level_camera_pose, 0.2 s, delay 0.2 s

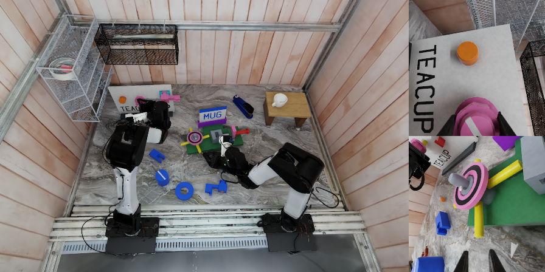R 29 892 469, -70 40 59, 63 74 24, 22. L -281 808 687, -69 10 72, 6 -98 19, 40. Camera 950, 2 84 54, 100 -2 0
R507723367430540559563574524022 L430702422431510572506402519040

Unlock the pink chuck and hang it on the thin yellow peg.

R507723367430540559563574524021 L430703422431511572507402521000
